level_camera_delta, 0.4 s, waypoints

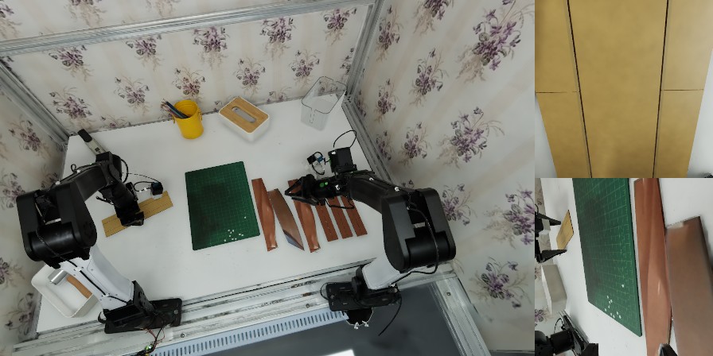R 65 781 397, -83 55 10, 55 83 3, 33. L -446 863 379, 0 100 -1, 48 0 -88, 87. Camera 877, -1 86 51, 100 1 0

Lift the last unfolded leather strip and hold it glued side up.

R421477509498507549495 L500502499499499500501
